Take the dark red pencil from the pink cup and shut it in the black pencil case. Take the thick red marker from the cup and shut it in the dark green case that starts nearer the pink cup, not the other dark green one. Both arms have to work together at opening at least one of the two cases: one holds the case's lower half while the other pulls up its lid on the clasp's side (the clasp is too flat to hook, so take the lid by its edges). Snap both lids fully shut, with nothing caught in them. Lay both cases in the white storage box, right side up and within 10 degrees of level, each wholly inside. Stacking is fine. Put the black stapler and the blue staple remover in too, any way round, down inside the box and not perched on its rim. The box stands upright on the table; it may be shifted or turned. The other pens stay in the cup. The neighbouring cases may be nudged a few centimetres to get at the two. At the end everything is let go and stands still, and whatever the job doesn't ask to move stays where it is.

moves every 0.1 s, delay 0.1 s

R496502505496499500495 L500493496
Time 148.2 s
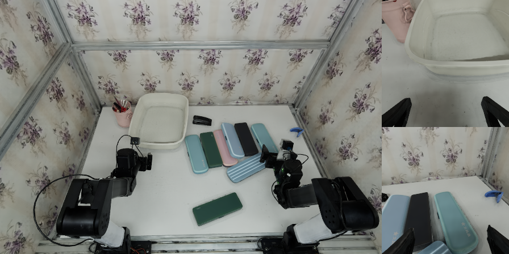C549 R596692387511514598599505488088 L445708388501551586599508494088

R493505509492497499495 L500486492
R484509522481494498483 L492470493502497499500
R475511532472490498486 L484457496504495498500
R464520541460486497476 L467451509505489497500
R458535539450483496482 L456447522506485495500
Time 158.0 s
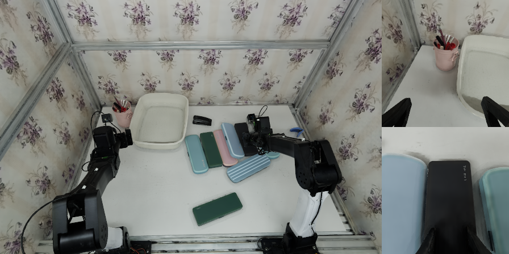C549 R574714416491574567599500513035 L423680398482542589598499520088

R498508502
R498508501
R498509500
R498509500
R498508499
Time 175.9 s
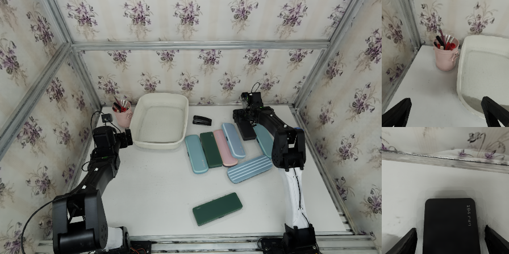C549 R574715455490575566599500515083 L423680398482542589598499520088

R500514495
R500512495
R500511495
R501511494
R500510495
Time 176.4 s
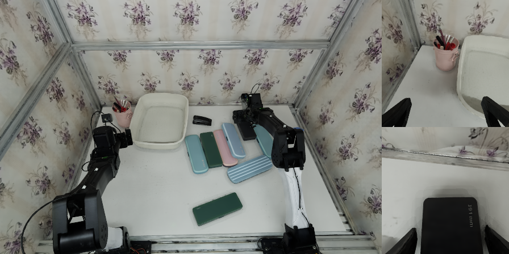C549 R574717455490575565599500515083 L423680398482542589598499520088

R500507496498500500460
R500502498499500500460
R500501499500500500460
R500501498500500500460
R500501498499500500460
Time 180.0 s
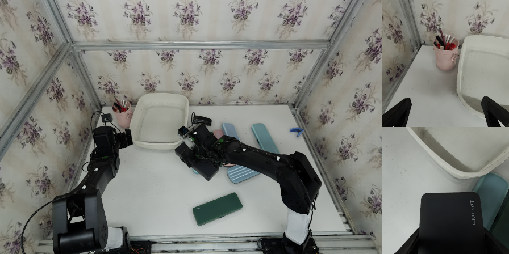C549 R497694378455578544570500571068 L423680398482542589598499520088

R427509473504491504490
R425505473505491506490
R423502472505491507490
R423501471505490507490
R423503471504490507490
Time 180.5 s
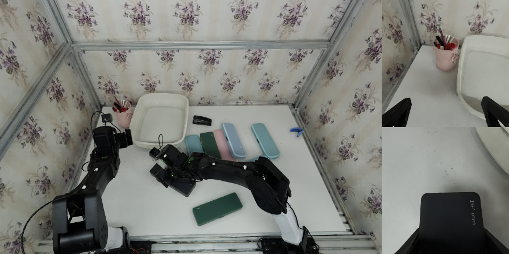C549 R470707362450580534556501583068 L423680398482542589598499520088

R424505469503490506490
R434508472502491505490
R444511474501492504490
R466513483501495502490
R481513492501498502490
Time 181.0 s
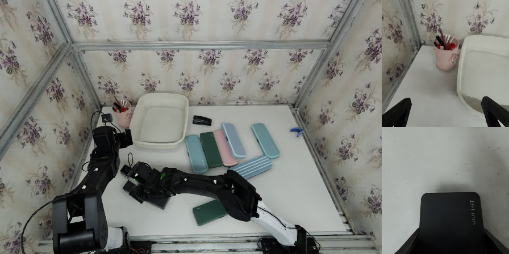C549 R444717350443577527544501590068 L423680398482542589598499520088

R491504498
R493497500502500503490
R493497501501500503490
R493497501501500503490
R494497501501500503490
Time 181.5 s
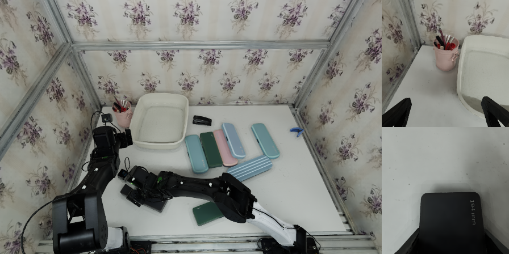C549 R442719349443578526543501590068 L423680398482542589598499520088

R494497500501500503490
R495497500
R496497500
R497497500
R497496500
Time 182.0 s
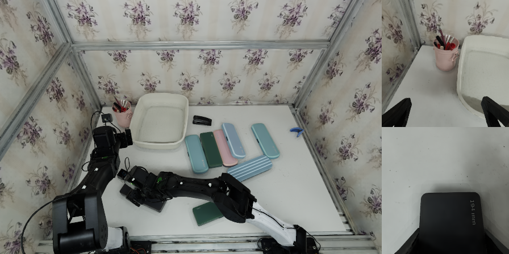C549 R441720349441577527543501590068 L423680398482542589598499520088

R498497500
R498497500
R498497499
R498497499
R499497500
R499497500
R499497500
R499497500
R499497500
R499498500
R499498500
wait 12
R500500500500500500521
R500500500500500500521
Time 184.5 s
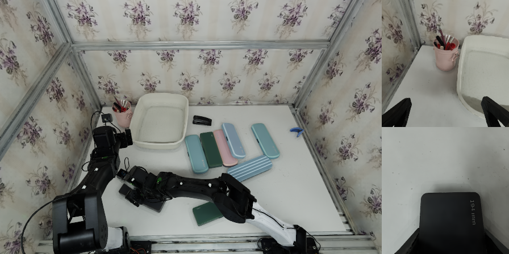C549 R441719349441576527543501590069 L423680398482542589598499520088

R500500501500500500519
R501500500
hold
hold
R509501497
R516501493501500500500
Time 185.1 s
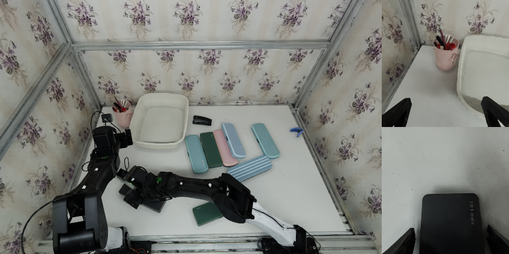C549 R440719349440576527543501590087 L423680398482542589598499520088

R526500489
R531493487501501501500
R533493485 L502504493498497499500
R532493485501501502500 L504508486496493497500
R531493486501501503500 L509518467489483492500
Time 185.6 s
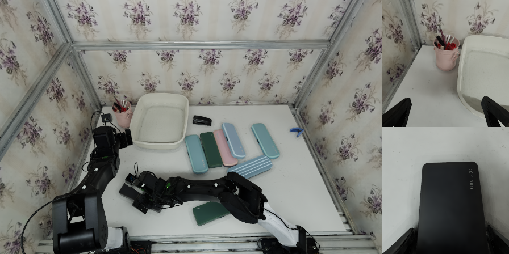C549 R450721345440575527542501591087 L423680397481542589598499521088

R531493487502501503500 L514528449483474487500
R531493487502501503500 L517539432477464482500
R531493487502501503500 L512549420472457480500
R526493489503501506500 L509557412467452479500
R521494492504501509500 L506555408466449480500
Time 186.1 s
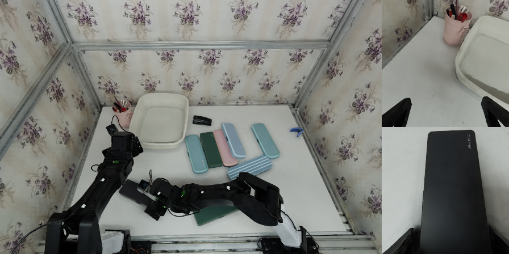C549 R462721339438573528542501591087 L433688381468563571586489549088

R516494495506502512500 L506549408468448482500
R513495496507502514500 L506550406467449483500
R512496497507502514500 L501545425474462489500
R512496497507501514500 L497536447483474495500
R509497498505501509500 L497523467490486499500
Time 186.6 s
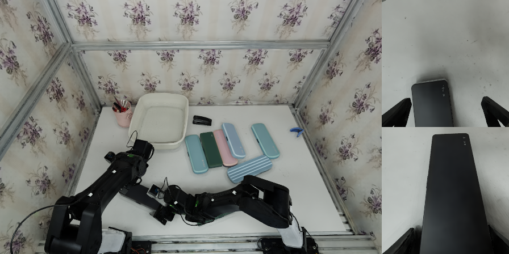C549 R467720336427561533542501591087 L438705356461588526548495587088

R507497499503501505500 L497516477492492500500
R506498500 L498508483493496501500
R505498500 L498506485493498502500
R505498500 L497506485493499502500
R505498500 L497506485493499502500
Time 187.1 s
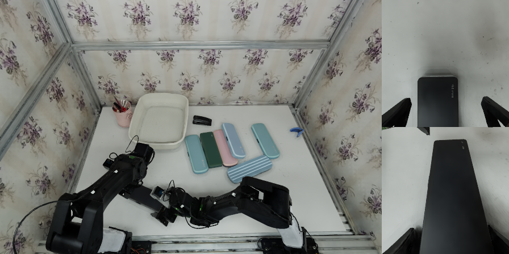C549 R468720336424555534542501591087 L437709353461590522540495592088

R505498500501501500460 L497505486493500502500
R504498500500501499460 L498504489495500502500
R502498500500500499460 L499502492496500501500
R501498500500500499460 L499501496
R501498500500500500460
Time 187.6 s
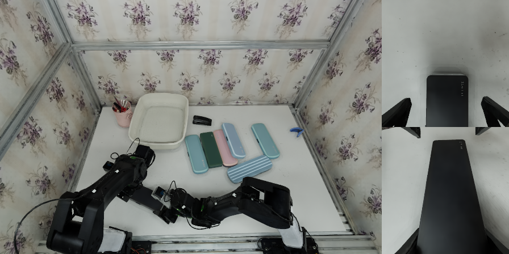C549 R469720336424555535543501590068 L437710349460590516539501592088

R501498500500500500460
hold
hold
hold
hold
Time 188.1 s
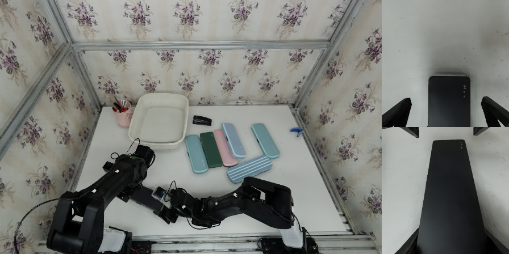C549 R470720336424555535543501590068 L437710349460590515539502592088

L503501501
L507502501501502500500
L509504500
L509504500
L505505501
L503506502
L501508502
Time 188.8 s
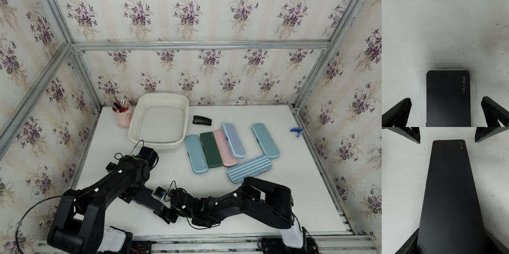C549 R470720336424555535543501590068 L439711348460590515541503591088

L501509503
L502509503
L502509504
L502509504
L502509504
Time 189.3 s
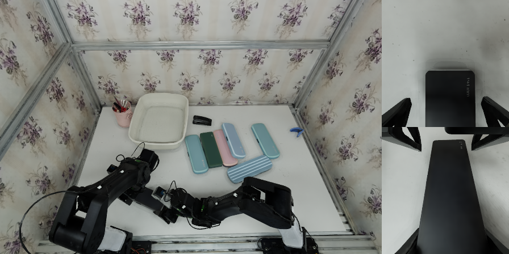C549 R470720336424555535543501590068 L439715348460590515541503591088

L502506504
L502503504
L501501504
L501501503
L501500502
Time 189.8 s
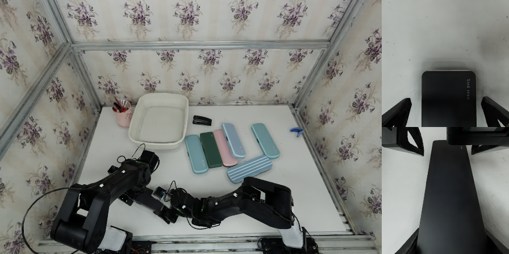C549 R470720336424555535543501590068 L440717348460590516541502591088

hold
hold
hold
hold
L499500500500500501460
L499499500500500501460
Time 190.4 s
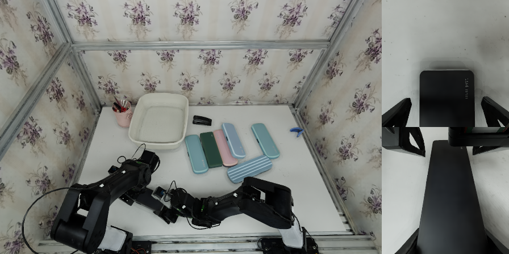C549 R470720336424555535543501590068 L440717349460590517541501591079

L499499500500500501460
L499500500500500501460
L499500500500500501460
L499500500500500501460
L499498500495500503490
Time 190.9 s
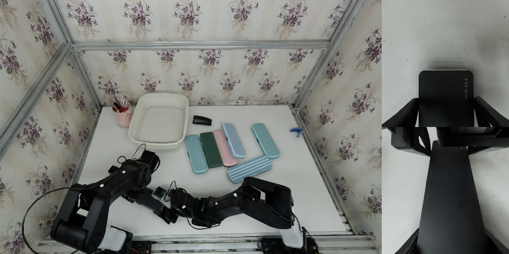C549 R470720335424555535542501591068 L440717349460590517541501591067

L499496501490500505490
L499494501484500508490
R499500500503499498490 L499492499479499510490
R498500497506497497490 L497491494476497511490
R498501494508496496490 L495490490473496512490
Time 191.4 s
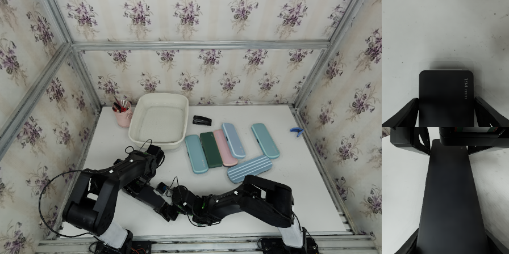C549 R470719338424555535548510587068 L442716353455589508544515588068

R497502491510493495490 L494490485471495513490
R496501490508494496490 L494489486472496513490
R495500491505494498490 L494490488473497513490
R495500493503495499490 L495490491473497513490
R496499494501496500490 L496491493475498512490
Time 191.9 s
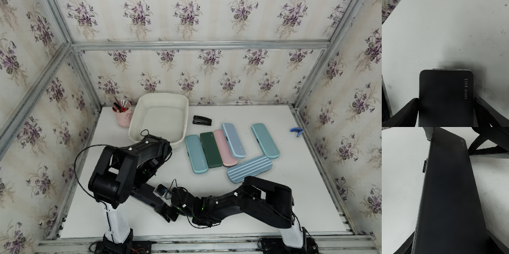C549 R471720338426555538547502588070 L442714353442579480538548579068

R496499494501496500490 L496492494478498511490
R496499495500497500490 L496494493485499507490
R496499496 L496496494490499505490
R497499497500498501514 L496497495495499503490
R497499499500498501514 L496498497496499502490
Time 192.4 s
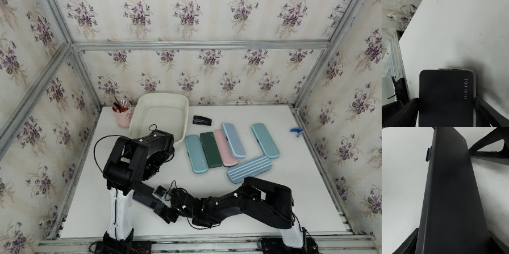C549 R470720336426555537545500589072 L442712352435568465531565569068

R504494496500499501512 L497498498496500502490
R513491500497504503500
R521485497500506504500
R527480494503507503500
R523479494516507499489
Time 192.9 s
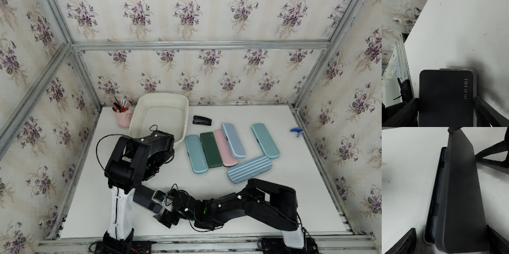C549 R471716332423553535538494592084 L441712351433564463531569565067

R516480495528507494489 L501500501502498499490
R513484499537508490484
R517488508542511487490
R520489515542513488487 L500500498
R520489519540513489492 L500500497
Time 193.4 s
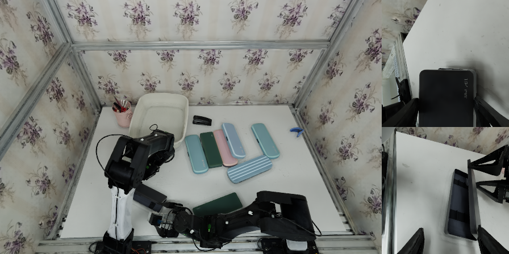C549 R470705321421539548529455584063 L441712352433565464530568567068

R521495522531514491493 L499499498
R521503524522514493500 L499499498
R521512524512514494500 L499499498
R520518523504513495500 L500499498
R519520521500512497500
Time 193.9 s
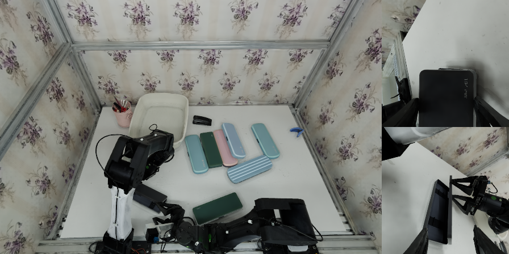C549 R471696320424523560526425561055 L441712352434566463530567568068

R518521519497511498500
R517522519496511498500
R518524518496511498500
R515521517495510499500
R511513512495507500500
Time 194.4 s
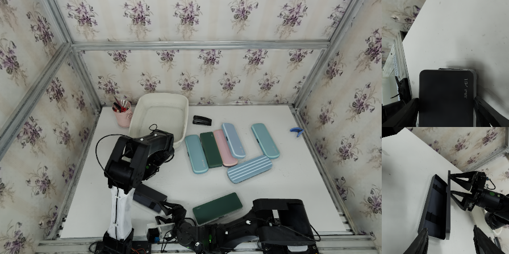C549 R473699322427524564526423558055 L441712352434566463530567568067

R506504509496505502500
R503501505497503502500
R501501502
hold
hold
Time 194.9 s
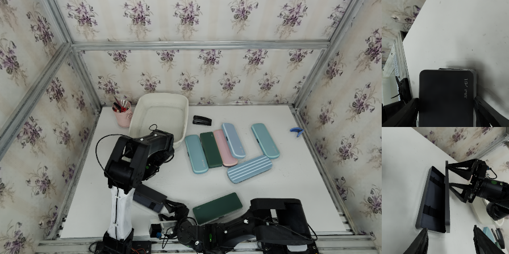C549 R475701325430525567531426559055 L441712352434566463530568567067

hold
hold
hold
hold
R496502504
R492505510
